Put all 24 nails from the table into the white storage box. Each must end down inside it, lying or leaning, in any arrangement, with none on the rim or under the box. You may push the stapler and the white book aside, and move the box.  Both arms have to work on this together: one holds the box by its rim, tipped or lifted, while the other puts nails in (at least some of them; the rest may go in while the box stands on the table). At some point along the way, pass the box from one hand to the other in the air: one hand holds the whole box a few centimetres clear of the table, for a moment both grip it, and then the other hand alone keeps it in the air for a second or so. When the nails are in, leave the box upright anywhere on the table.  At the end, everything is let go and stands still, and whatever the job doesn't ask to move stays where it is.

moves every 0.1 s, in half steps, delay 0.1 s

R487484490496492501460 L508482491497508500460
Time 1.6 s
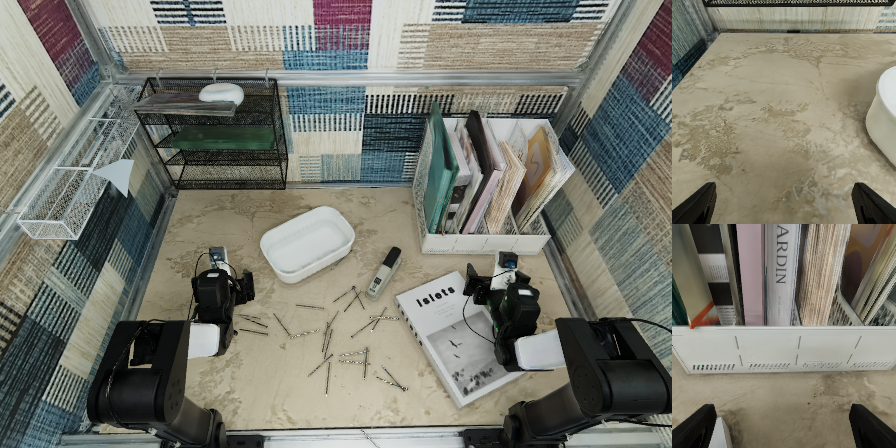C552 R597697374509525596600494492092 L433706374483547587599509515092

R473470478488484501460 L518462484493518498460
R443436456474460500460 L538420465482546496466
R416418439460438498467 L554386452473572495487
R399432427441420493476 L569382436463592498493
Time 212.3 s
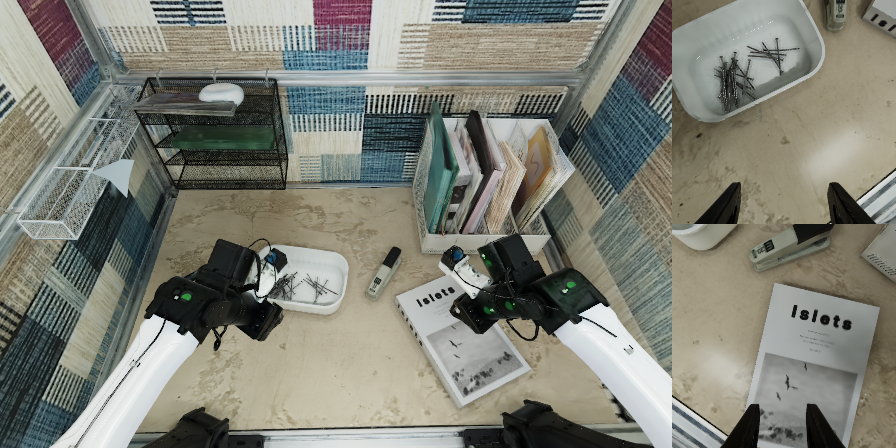C552 R564675335474590536579498561033 L469673332529588537580499440059

R494492499504496505500
R497494502
R498496504
R499498506
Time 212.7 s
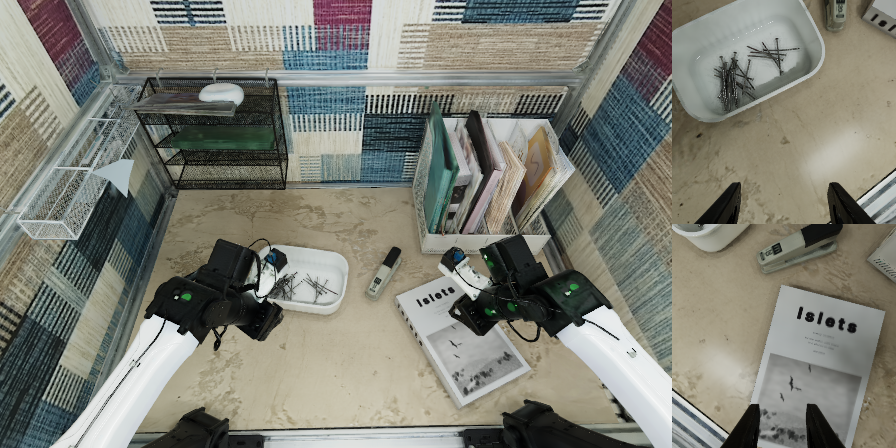C552 R563674334472589536578500563033 L469673332529588537580499440059

R499498506
R499498506
hold
hold
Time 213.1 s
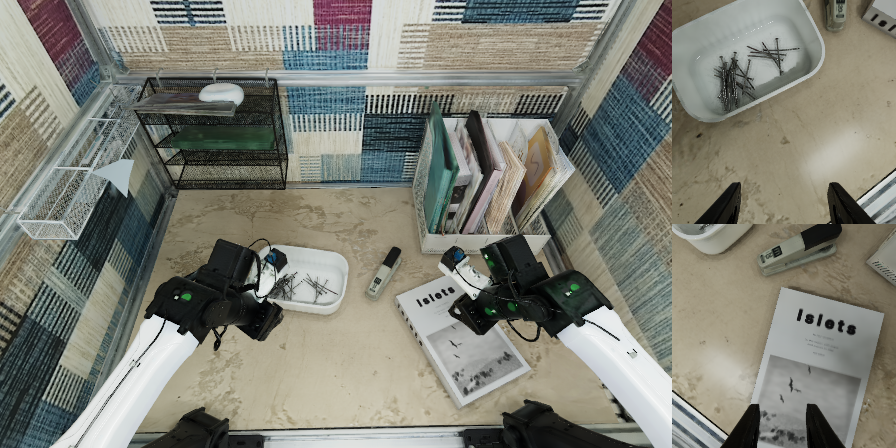C552 R563674334471589536578499563033 L469673332529588537580499440059

hold
hold
hold
hold
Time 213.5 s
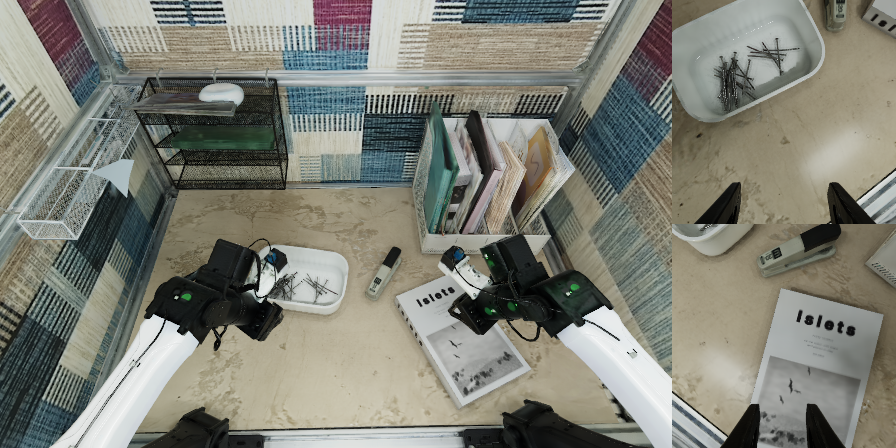C552 R562674334471588537578499563033 L469673332529588537580499440059

hold
hold
hold
hold
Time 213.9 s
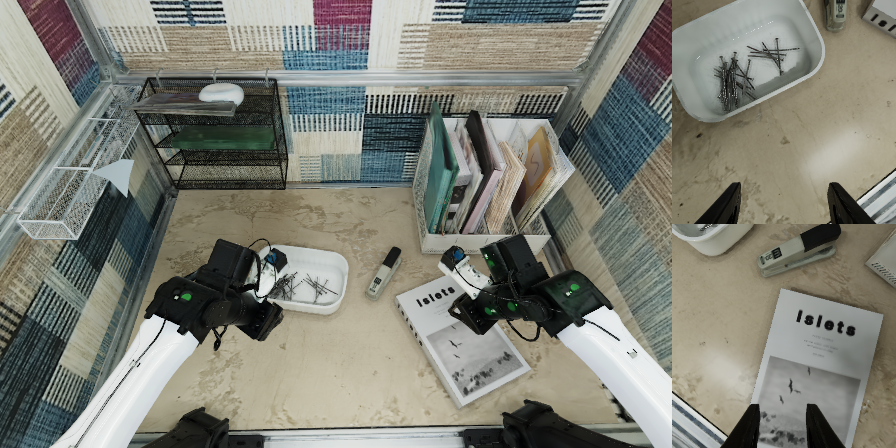C552 R562674334471588537578499563033 L469673332529588537580499440059

hold
hold
hold
hold
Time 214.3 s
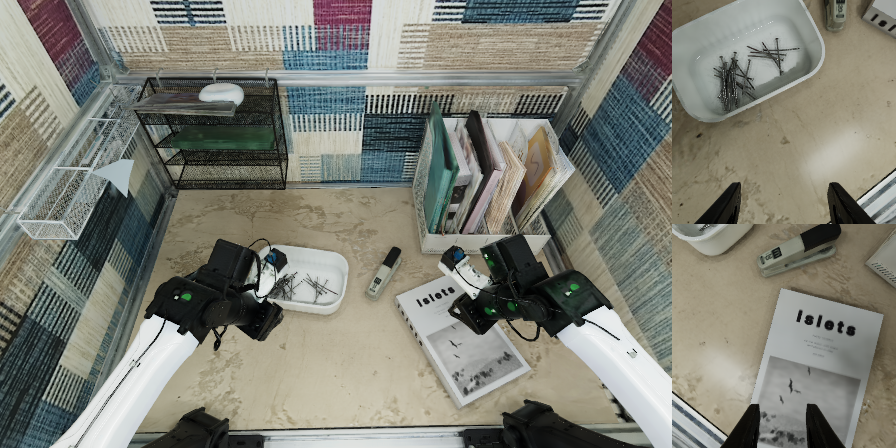C552 R562674334471588537578499563033 L469673332529588537580499440059

done
